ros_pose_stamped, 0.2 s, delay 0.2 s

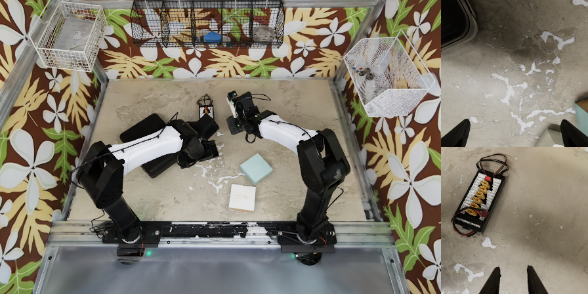R 410 -63 110, 58 26 -77, 42 -91 1, 30. L 250 67 95, 17 -10 -98, 29 -95 15, 94. Camera -170 -22 928, 49 2 -87, 1 -100 -2
right_pose: {position: {x: 0.4097, y: -0.0631, z: 0.1095}, orientation: {x: -0.919, y: -0.204, z: -0.330, w: 0.070}}
right_gripper: {position: 0.0301}
left_pose: {position: {x: 0.2503, y: 0.0670, z: 0.0946}, orientation: {x: 0.983, y: 0.153, z: 0.076, w: 0.062}}
left_gripper: {position: 0.0943}

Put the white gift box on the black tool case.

right_pose: {position: {x: 0.4099, y: -0.0630, z: 0.1097}, orientation: {x: -0.919, y: -0.204, z: -0.330, w: 0.070}}
right_gripper: {position: 0.0311}
left_pose: {position: {x: 0.2285, y: 0.0306, z: 0.1056}, orientation: {x: 0.980, y: 0.104, z: 0.138, w: 0.094}}
left_gripper: {position: 0.0945}
